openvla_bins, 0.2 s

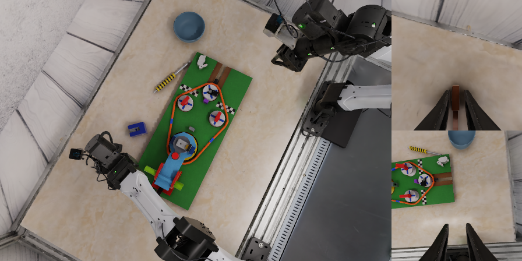R 240 -215 683, -37 -7 92, 55 -82 16, 32. L -328 88 819, -63 -3 78, 17 -98 11, 25. Camera 845, 0 -13 -99

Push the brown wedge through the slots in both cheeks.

128 128 128 128 128 128 87 128 128 128 128 128 128 67
